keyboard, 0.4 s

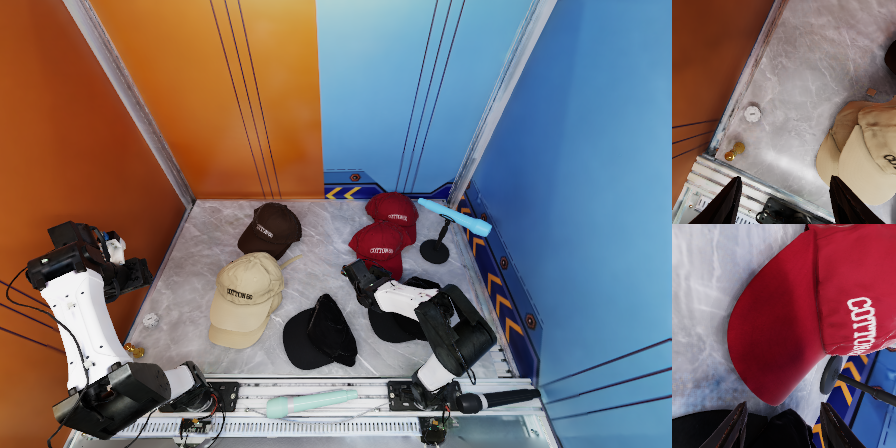R 146 830 469, 33 66 67, 33 -75 57, 50. L -505 624 339, -17 91 36, 91 0 42, 66. Camera 891, 0 76 65, 100 0 0

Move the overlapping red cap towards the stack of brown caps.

R> x1
